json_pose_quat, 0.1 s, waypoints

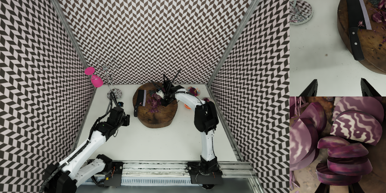R 440 -85 96, 25 22 -94, 66 -75 0, 27. L 282 205 168, 71 -13 -70, -13 -99 5, 64. Camera -112 46 882, 62 2 -78, 1 -100 -2
{"right": {"position": [0.440, -0.085, 0.096], "rotation": [0.058, -0.923, -0.347, -0.156], "gripper": 0.027}, "left": {"position": [0.282, 0.205, 0.168], "rotation": [0.050, 0.920, -0.048, 0.386], "gripper": 0.064}}

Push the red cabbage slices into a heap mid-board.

{"right": {"position": [0.427, -0.095, 0.105], "rotation": [0.056, -0.922, -0.350, -0.154], "gripper": 0.026}, "left": {"position": [0.282, 0.205, 0.171], "rotation": [0.051, 0.919, -0.049, 0.388], "gripper": 0.065}}
